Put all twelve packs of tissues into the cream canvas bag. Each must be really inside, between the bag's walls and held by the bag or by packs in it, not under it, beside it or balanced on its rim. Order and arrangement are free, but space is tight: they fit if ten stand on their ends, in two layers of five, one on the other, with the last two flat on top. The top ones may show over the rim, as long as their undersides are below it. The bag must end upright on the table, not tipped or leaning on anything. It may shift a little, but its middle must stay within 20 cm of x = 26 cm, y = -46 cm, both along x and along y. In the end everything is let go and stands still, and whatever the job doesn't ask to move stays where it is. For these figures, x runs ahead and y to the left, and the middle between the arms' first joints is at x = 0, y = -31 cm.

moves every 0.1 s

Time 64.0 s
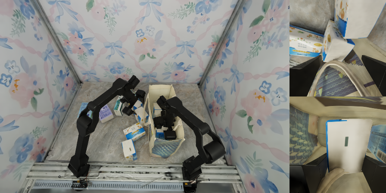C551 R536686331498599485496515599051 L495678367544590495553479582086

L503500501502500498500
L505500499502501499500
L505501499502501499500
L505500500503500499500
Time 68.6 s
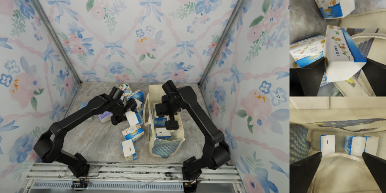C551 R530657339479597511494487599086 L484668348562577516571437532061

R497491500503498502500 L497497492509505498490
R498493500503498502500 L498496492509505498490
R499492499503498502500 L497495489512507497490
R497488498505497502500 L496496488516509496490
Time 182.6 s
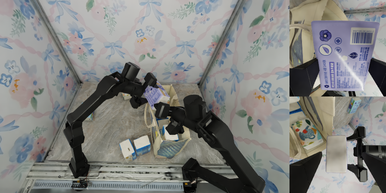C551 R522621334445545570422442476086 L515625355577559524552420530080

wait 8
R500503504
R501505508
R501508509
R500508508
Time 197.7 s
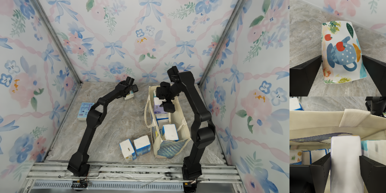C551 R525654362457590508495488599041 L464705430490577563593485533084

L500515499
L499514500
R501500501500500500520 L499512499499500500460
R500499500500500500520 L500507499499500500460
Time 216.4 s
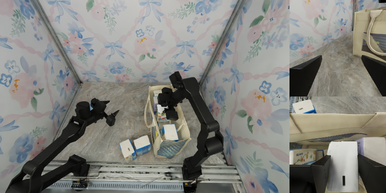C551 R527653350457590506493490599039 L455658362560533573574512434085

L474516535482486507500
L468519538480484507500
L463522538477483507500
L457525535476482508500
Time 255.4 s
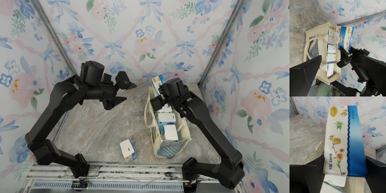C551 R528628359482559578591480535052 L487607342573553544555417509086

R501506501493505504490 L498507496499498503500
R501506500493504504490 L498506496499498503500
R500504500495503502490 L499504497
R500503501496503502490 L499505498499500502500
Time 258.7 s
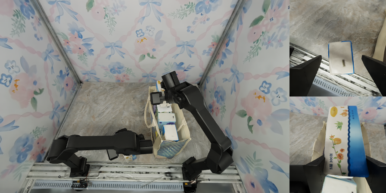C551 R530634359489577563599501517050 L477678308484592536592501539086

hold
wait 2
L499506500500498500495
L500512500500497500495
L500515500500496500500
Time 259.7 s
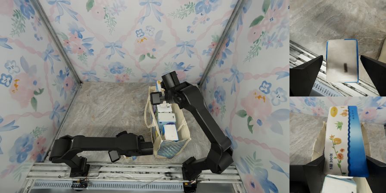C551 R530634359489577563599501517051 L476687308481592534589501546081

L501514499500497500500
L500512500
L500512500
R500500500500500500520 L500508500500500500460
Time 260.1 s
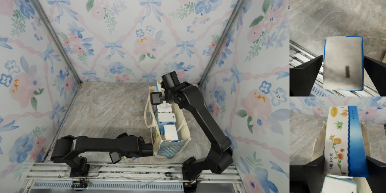C551 R530634359489577563599501517051 L477691308480592534588501548074

R499500500500500501520 L501503499500500500460
R500500501500500500519 L500500500500500500460
L500500500500500500460
L500500500500500500460
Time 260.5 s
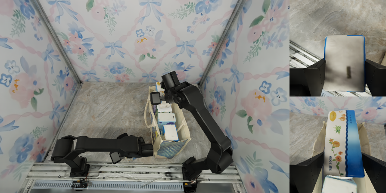C551 R530634359489577563599501517071 L477692308481592534588501548051

L501500500500500499460
hold
R500494495502497500500 L500492500
R502487490504494499500 L499485499
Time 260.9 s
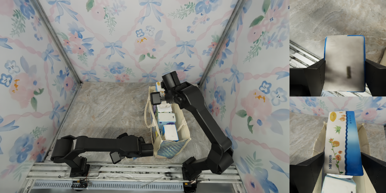C551 R531633358488576564598500519071 L477690308481592534588500548051

R502481484507490498500 L500475500
R502479481508488498500 L500470500500499499490
R502480477509486497500 L501467503499499494490
R502481474511484495500 L501467504499499491490
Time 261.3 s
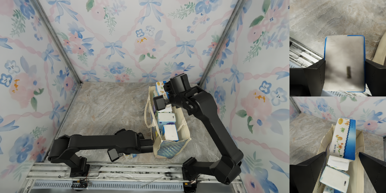C551 R531625350478569569593494536071 L477678308484593533587497549051

R501487478509486496514 L501475504498498491490
R501491484507489497514 L502481503499499492490
R500495487506491497508 L502486502499499493490
R501495486506492497500 L503485503499499493490
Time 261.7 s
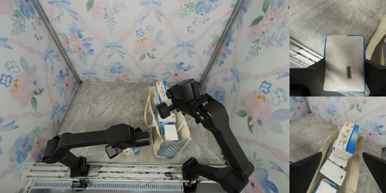C551 R531621344470563572586486549086 L478671309494595531585489551051

R500496486507491497500 L503485503498499492490
R501496486507491497500 L502485504498499491490
R500497488506492497500 L502487503499499492490
R500497487506493498500 L503486503499499492490
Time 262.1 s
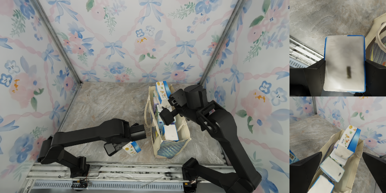C551 R532619339465558573580478556086 L478666311502596529583482553051

R501497486506492498500 L503486504498499492490
R501497485507491497500 L503485504498498491490
R500498491505494497500 L502490502499499494490
R500499491505494498500 L502490503499499494490
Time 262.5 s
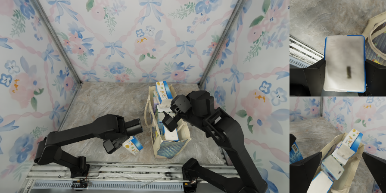C551 R532618334458553574573471562086 L479662312511596527580475555051

R501499488506493498500 L502488504498499492490
R501498485508491497500 L503485504498499490490
R500499491505494498500 L502490502499500494490
R500499491505495498500 L502490503499499494490
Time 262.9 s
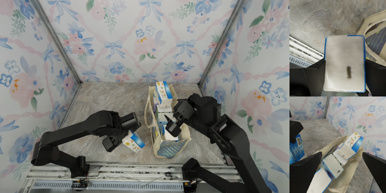C551 R532617329452548574565463566086 L480657313521595525576469557051

R500500488506493497500 L503488504499499493490
R500499489506494498500 L503489503499499494490
R501499491505495498500 L502490503499500494490
R500499490505494498500 L502490503498500494490
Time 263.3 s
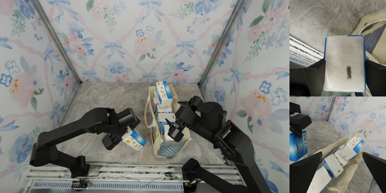C551 R532617325448544573559456568086 L481653315528593523572464559051

R501499489506493498500 L502489503498499493490
R500500493504496499500 L502493501499500496490
R500501495503497499500 L502494502500500496490
R500500493504496498500 L502493502500500496490
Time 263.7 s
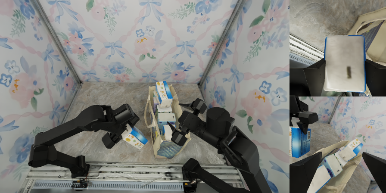C551 R533616321443539573554451568086 L482650315533592522569461560051

R501500492504496498500 L502492502499500495490
R500499493505496499500 L502492502499500496490
R501500494504496499500 L502493502499500496490
R500500495503497499500 L502493502500499496490
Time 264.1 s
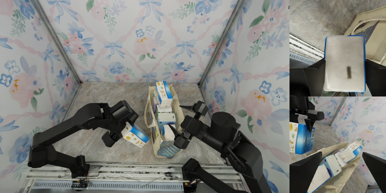C551 R533615318440535572549445568086 L483648316538590520567458561051

R500500495503497499500 L502495501499500497490
R500500495503497499500 L501494501499500497490
R500500495502497499500 L501494501500500497490
R500500495503497499500 L501495501500500497490
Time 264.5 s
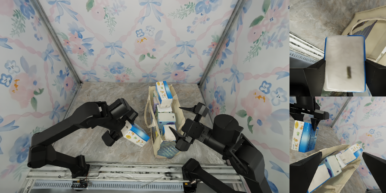C551 R533615316438534570545442568086 L483646316541589519565456562051

R501500496503498499500 L501495501
R501500495503498499500 L502495501499500497490
R500500495503497499500 L502494501499500497490
R500500495503497499500 L501495501500500497490
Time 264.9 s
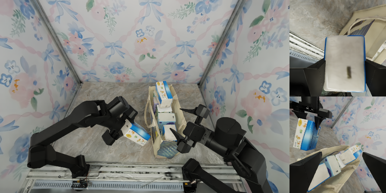C551 R534615314436532570542439567086 L484644317544588519563455563051

R500500496503497499500 L501494502500500497490
R500500495502497499500 L501495502
R500500497 L501495501500500498490
hold
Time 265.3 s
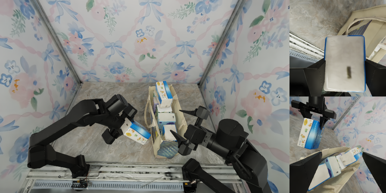C551 R533615312433530568539437567086 L484643318546587519562453563051

hold
hold
hold
hold
L505483504498500492490
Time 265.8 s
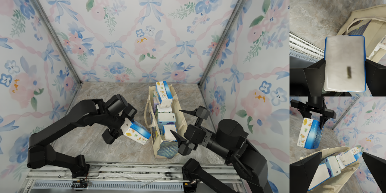C551 R534615313434530568539437567086 L484642318548586518561453563051

L510467508496499484490
L516454511495499479490
L521451511495500479490
L526461511496500484490
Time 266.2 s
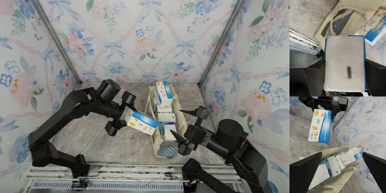C551 R534615313434530568540437567086 L490627321566573514548443567051

L529473511498501488490
L524487508499501493490
L518494505499500496490
L515497504499500497490
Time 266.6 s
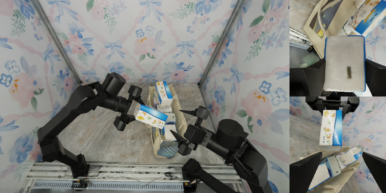C551 R534615313434530568540437567086 L501620325575565512541440568051

L515498504
L514497504500500497490
L511498503
L510499502500501498490
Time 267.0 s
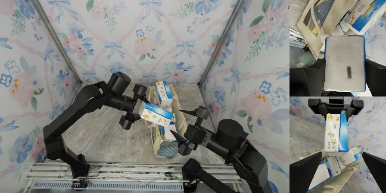C551 R534615313434530568540437567086 L506620326577563511540439568051

L510499501
L510500501
L509499500501501499490
L508500500
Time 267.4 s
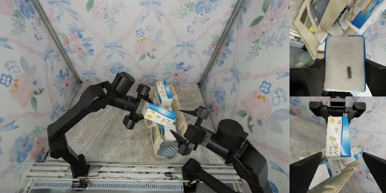C551 R534615313434530568540437567086 L510620326578562511540438568051

L508500501
L507500501500500499490
L506499501
L506500501
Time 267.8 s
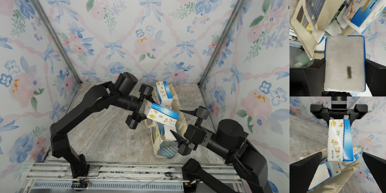C551 R534615313434530568540437567086 L512620327579561510540437567051

L505499501500500499490
L505500500
L505500500
L505500500500501499490
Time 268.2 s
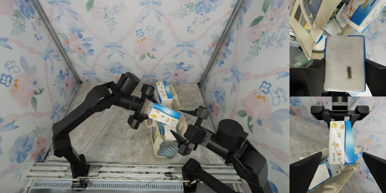C551 R534615313434530568540437567086 L514620327579560510539437567051

L505499501
L505500500
L505500501
L504500500
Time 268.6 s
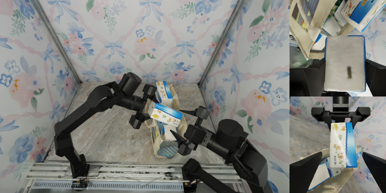C551 R534615313434530568540437567086 L516620327580560510539437567051

L505499500500501499490
L504499501
L502500501
hold
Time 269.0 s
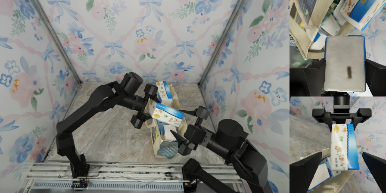C551 R534615313434530568540437567086 L518620327580559509540437567051

hold
hold
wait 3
R497501504
R493503509
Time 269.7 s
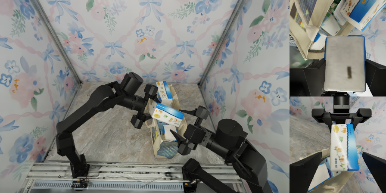C551 R533615314434530569540437566086 L518620327580560509540437567051

R491504512
R491505512501500500500
R491505511
R491504511
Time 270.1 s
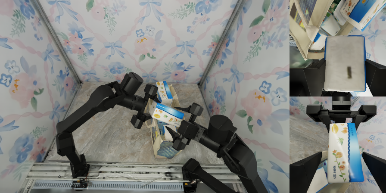C551 R529617318434530569540437566086 L518620327580559509540437567051

R491504511
R493504510
R495503507
R497502504
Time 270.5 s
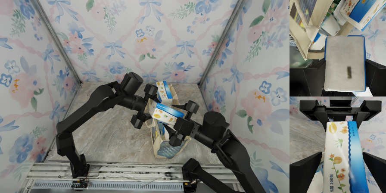C551 R527619322434530569540436566086 L518620327580559509540437567051

R498501501500499500460
R500500500500500500460
R500500501500500500460
R500499500500500500460
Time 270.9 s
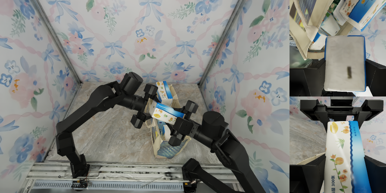C551 R527619322434530569540436566052 L518620327580559509539437567051

R500500500500500500460
R500499500500500501460
R500500500500500500460
L501500499500500500536
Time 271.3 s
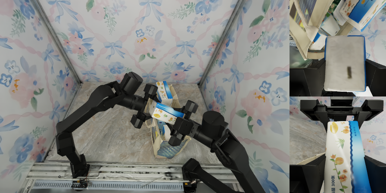C551 R527619322433530568540436566052 L518620327580559509539437567052

L501500499500500500536
L501500500500500500533
L500500501500500500512
hold
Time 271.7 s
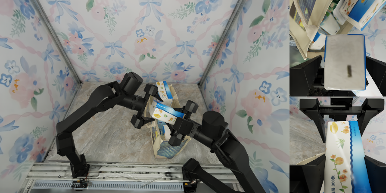C551 R527619322434530569540436566052 L518620327580559509539437567087

hold
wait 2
R500501501 L495497499
R501501501499501501490 L490493498
R500501501498502501490 L487491499
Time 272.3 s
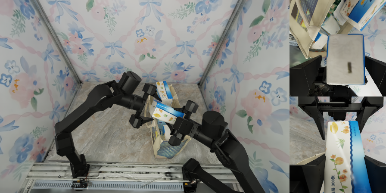C551 R527619322434530569540437566052 L515618327580559509539437567086

R500501500 L490492499
R503502502494505502490 L491493498
R504505504489509503490 L490493498
R505507505485512504490 L489492498
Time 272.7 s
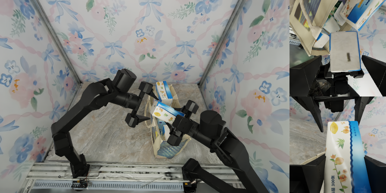C551 R528620323439536571548445569052 L512615326580559509539437567086

R506507506485514505490 L488492499
R506508506485514505490 L488493498
R505507505486514505490 L488495499500500501500
R506508505486515504490 L486495500501499501500
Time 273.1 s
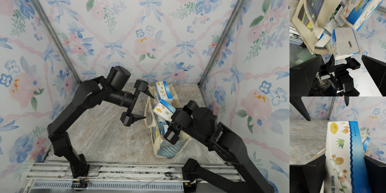C551 R529623325449545573562461568052 L508613326580559509539437567086

R505508504486515505490 L486496500
R505508504487515505490 L486498501
R504508504488514505490 L487499501501499500500
R503505503492510503490 L491500501
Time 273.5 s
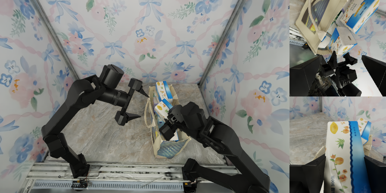C551 R530627327462558572578478559052 L502612327579560511539436567086

R503504502493509503490 L492501501500499501500
R503505503492510503490 L491501502
R503505503492510503490 L491501502501499501500
R503505503493510503490 L493502501
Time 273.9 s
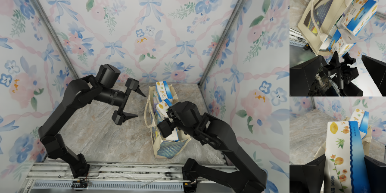C551 R531629328469564570586486550052 L498612327579561512539436567086

R503505503493509503490 L493501501501499500500
R503505503493509502490 L493502502
R502504502495508502490 L494502502501499501500
R502504502495507502490 L494502501
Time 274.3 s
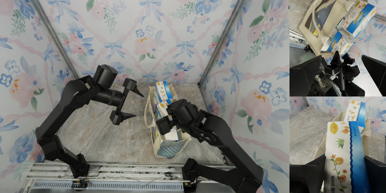C551 R532631329476569568591492540052 L496613328578561513539436566086

R502503502496507502490 L495502501
R502503503496507502490 L495502501500499500500
R501503502496506502490 L496501501
R502504502496506502490 L496501502
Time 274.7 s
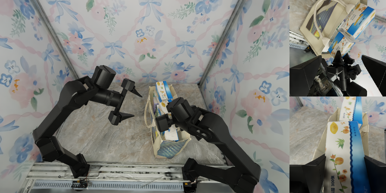C551 R533632330480572567595496532052 L494614329578561514538436567086

R501503502496505501490 L496501501501499501500
R501503502496505501490 L496502501
R502502502497506502490 L496502501
R501503503497506502490 L496503502
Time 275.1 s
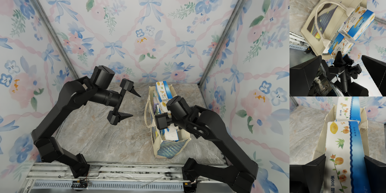C551 R533633330484575565597499526052 L493615329577562515538436567086

R501503503496506501490 L496502501
R501503503496506501490 L495501501501499500500
R501503502497506502490 L496502501
R501502502498504501490 L498501501
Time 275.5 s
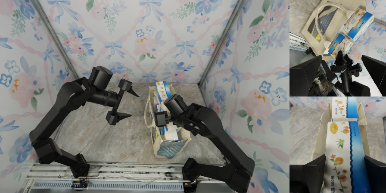C551 R534634331487577562598502518052 L491615330577562516538435566086

hold
hold
hold
hold
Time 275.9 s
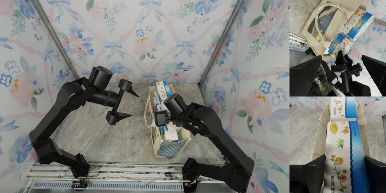C551 R534634332488577562599502517052 L491615330577561516537435566086

R500500500500500500519
R500501499500500500519
R500500500500500500518
hold
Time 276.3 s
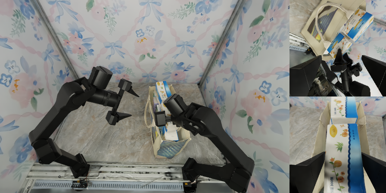C551 R534634332488577562599502517071 L491615330577561516537435566086

hold
hold
hold
R500493499501499501500
R500485498502499502500
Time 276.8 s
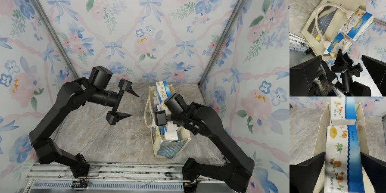C551 R534632332487577563598502517070 L491615330577561517537435566086

R501478497503498503500
R501475496504498504500
R501474495505498505515
R500475493506497506515
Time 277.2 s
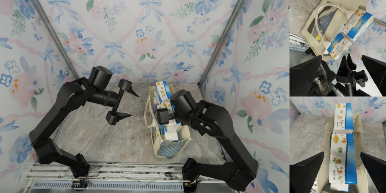C551 R534624330482573566598506520078 L491615330577561517537435566086

R500478493505497506508
R500481493505497506500
R499484493505496505500
R498485492504496505500
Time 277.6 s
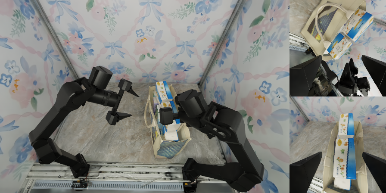C551 R534616328473566570596512525086 L491615330577561517537435566086

R499485492504496505500
R499484492504496506500
R500491496502497504500
R500496499
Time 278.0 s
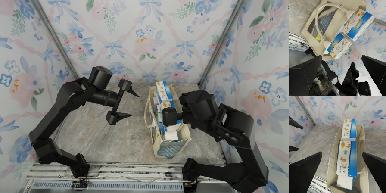C551 R533611325465561571594517531086 L491615330577561517537435566086

hold
hold
hold
hold
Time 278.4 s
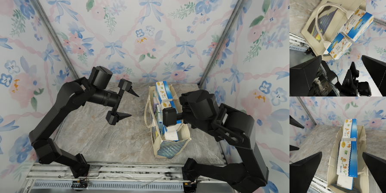C551 R533611325465561571593517532086 L491615330577561517537435566086

hold
hold
hold
hold
